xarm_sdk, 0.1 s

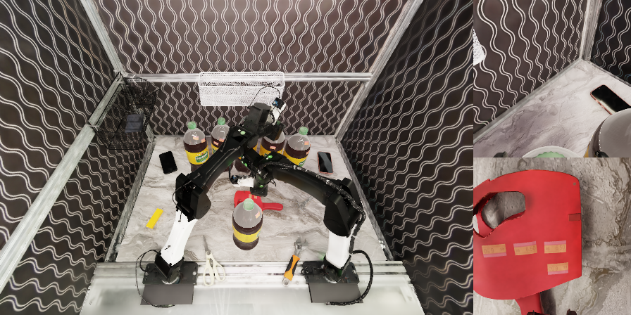R 296 -30 127, 14 10 -98, 98 -14 12, 21. L 490 -118 337, 67 -65 -37, -70 -72 -1, 56. Camera -124 57 884, 62 -1 -78, -1 -100 0
right.set_servo_cartesian([296.1, -30.1, 127.1, 172.8, -7.1, 82.7])
right.set_gripper_position(193)
left.set_servo_cartesian([490.5, -117.7, 336.8, -178.2, -68.3, -45.9])
left.set_gripper_position(506)

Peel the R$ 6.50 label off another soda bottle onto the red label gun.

right.set_servo_cartesian([282.5, -33.7, 130.3, 174.4, -5.9, 84.5])
right.set_gripper_position(149)
left.set_servo_cartesian([492.1, -119.1, 330.1, -178.5, -67.6, -45.3])
left.set_gripper_position(511)
